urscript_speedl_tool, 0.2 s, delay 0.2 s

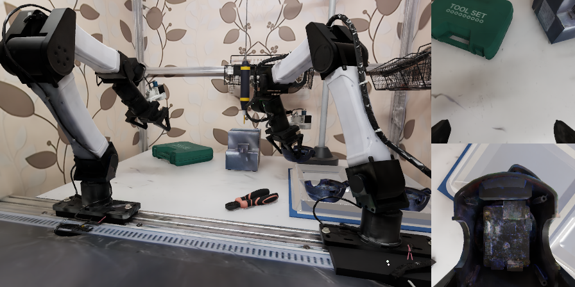R 241 185 841, 38 91 15, 36 0 -93, 76. L -199 104 868, 35 72 60, 86 0 -50, 96. Camera 287, 0 18 98, 100 0 0

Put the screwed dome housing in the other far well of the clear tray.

speedl(in_tool([0.072, 0.035, 0.059, -0.07, 0.00, 0.15]), a=5) # right
rq_move(93) # right
speedl(in_tool([0.000, 0.000, 0.000, 0.00, 0.00, 0.00]), a=5) # left
rq_move(0) # left
